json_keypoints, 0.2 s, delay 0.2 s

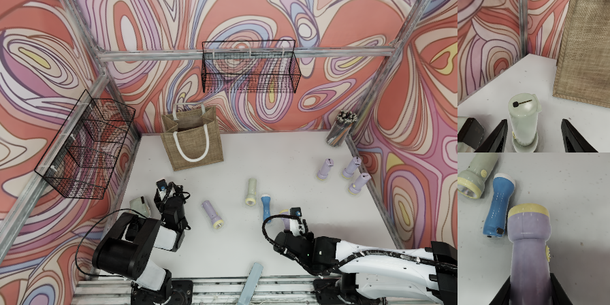R 179 -145 75, 68 2 -73, 5 -100 1, 36. L 345 331 116, 88 45 -18, 46 -89 2, 59. Camera -94 65 882, 63 1 -78, -1 -100 -2
{"right": {"points": [97.8, -147.4, 162.5, 178.1, -116.6, 74.2, 180.8, -172.6, 75.0]}, "left": {"points": [239.8, 277.3, 137.0, 363.1, 296.2, 116.6, 326.6, 366.5, 114.8]}}

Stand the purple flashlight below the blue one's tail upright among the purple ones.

{"right": {"points": [139.0, -200.4, 202.1, 186.1, -197.0, 91.3, 191.6, -215.9, 94.8]}, "left": {"points": [221.1, 245.4, 145.0, 341.3, 256.4, 107.2, 307.2, 328.5, 103.9]}}
